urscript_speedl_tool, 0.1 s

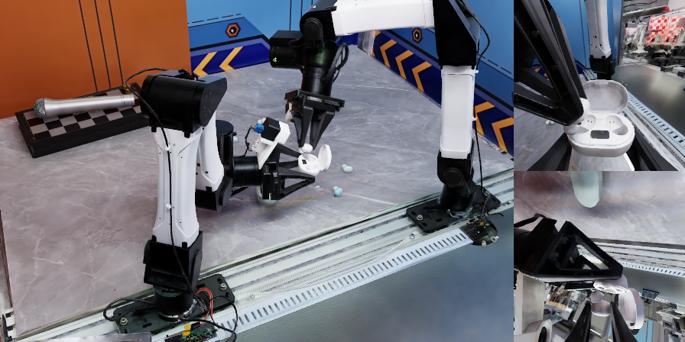R 101 622 894, -16 76 -64, 94 32 15, 19. L 96 671 869, 99 3 10, 10 2 -99, 57. Camera 790, 0 61 79, 100 0 0

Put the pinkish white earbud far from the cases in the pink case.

speedl(in_tool([0.000, 0.000, 0.000, 0.00, 0.00, 0.00]), a=5) # right
rq_move(215) # right
speedl(in_tool([0.005, -0.002, -0.001, 0.00, 0.00, 0.00]), a=5) # left
rq_move(127) # left
